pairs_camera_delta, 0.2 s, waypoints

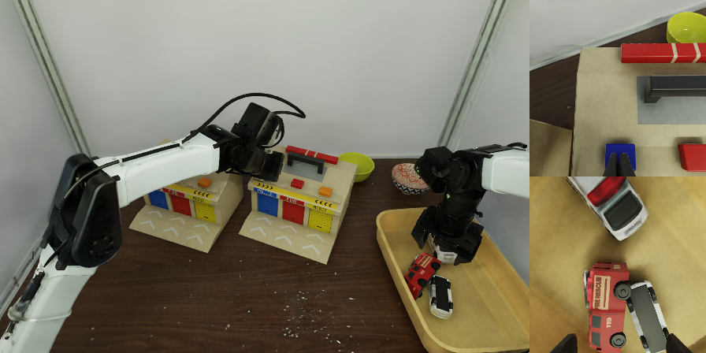R 364 156 709, 13 71 69, 76 37 -53, 62. L 11 -23 825, 29 9 95, 91 27 -31, 0. Camera 669, 0 -78 -63

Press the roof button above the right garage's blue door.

R: position x=+5 y=+17 z=-16 rotation rx=+1.6 ry=-9.0 rz=-2.1 grip=-2 | L: position x=+2 y=+6 z=+8 rotation rx=+1.7 ry=+1.1 rz=-1.2
